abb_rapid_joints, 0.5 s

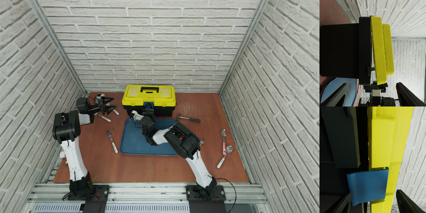R joints 48 127 68 59 49 -91, 462 6 155, 100 -3 -1, 1 1 100, 69. L joints 14 133 75 54 79 -87, 512 256 137, 41 -91 0, 2 1 100, 71. Camera -121 -58 895, 62 -1 -78, 0 -100 1
T_ROB_R: MoveAbsJ [47.5,126.6,68.4,58.5,48.5,-91.0], vmax, fine, tool0;
T_ROB_R: g_MoveTo 69.1;
T_ROB_L: MoveAbsJ [13.6,133.0,75.5,54.0,79.3,-87.5], vmax, fine, tool0;
T_ROB_L: g_MoveTo 70.9;

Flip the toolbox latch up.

T_ROB_R: MoveAbsJ [48.6,121.1,67.5,53.5,49.6,-91.3], vmax, fine, tool0;
T_ROB_R: g_MoveTo 67.8;
T_ROB_L: MoveAbsJ [11.4,133.1,75.2,54.8,77.0,-87.8], vmax, fine, tool0;
T_ROB_L: g_MoveTo 72.4;
